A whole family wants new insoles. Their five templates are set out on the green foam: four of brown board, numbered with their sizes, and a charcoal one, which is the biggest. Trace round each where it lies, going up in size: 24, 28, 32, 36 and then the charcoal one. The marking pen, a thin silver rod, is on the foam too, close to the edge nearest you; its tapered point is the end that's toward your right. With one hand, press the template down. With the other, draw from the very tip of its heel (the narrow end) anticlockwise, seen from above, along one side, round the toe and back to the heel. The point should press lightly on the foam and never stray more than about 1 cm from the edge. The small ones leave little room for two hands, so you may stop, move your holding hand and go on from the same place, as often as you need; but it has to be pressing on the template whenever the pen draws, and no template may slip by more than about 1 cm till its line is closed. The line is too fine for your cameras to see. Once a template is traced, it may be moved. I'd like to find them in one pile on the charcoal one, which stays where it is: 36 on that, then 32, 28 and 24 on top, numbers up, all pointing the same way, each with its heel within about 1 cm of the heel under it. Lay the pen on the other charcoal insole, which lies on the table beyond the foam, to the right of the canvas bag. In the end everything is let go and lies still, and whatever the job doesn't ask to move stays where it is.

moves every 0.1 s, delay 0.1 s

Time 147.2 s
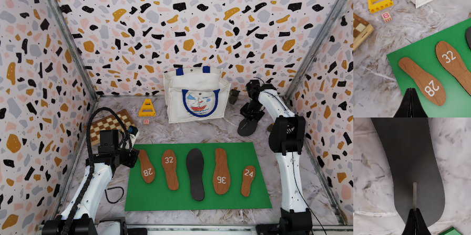C550 R595712417504599511571505430002 L457689358525576559592500461000

R506503494497501498498
R506503494497501498498
R505503494497501498498
R504503494497501499498
R502503495497501499498
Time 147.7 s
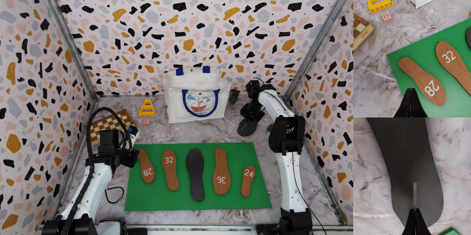C550 R595712416505599510571503429002 L457689358525576559592500461000

R501502496
R500501498
R500498501
R500496502
R500496503
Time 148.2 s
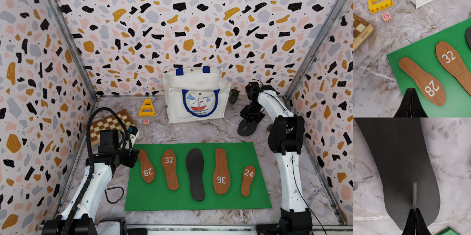C550 R596714414506600506570500429002 L457689358525576560592500461000

R500496503
R500496503
R499498502
R499499500
hold
R500502501
R500504500
R500506500
R500508500
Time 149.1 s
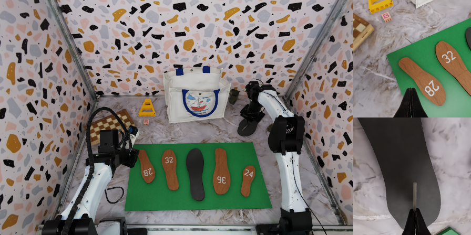C550 R596713415506600507570501429002 L457689358525576559592500461000

R500506500500500500514
R500504501501500500512
R499503501501500500509
R500503500
hold
